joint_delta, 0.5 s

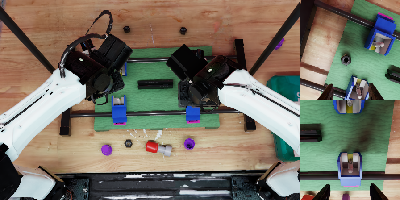R joints 44 93 71 -60 6 43, 246 -104 103, 17 1 -99, -1 -100 -1, 57. L joints -36 92 70 -57 -16 -56, 288 152 116, 31 10 -95, 37 -93 2, 46. Camera -7 3 846, 32 3 -95, -1 -100 -3

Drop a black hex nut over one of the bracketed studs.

R500500500500500500499 L515528469546478473499
